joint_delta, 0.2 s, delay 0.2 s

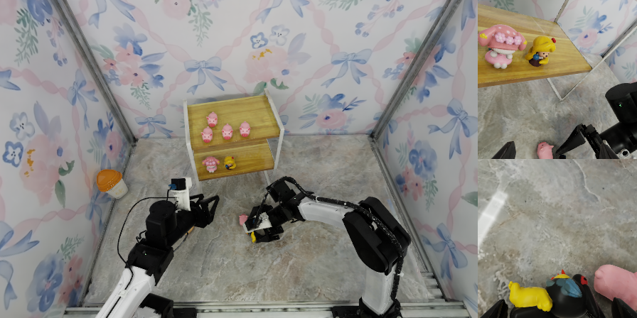R joints 36 112 66 -22 -36 -72, 274 17 34, -11 65 -75, 92 36 18, 78. L joints -16 48 31 0 16 -24, 295 165 230, 79 -54 -29, -37 -80 47, 65. Camera -79 63 907, 61 1 -79, -1 -100 -2

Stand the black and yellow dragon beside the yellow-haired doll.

R502505492511508504487 L500500500500500500501
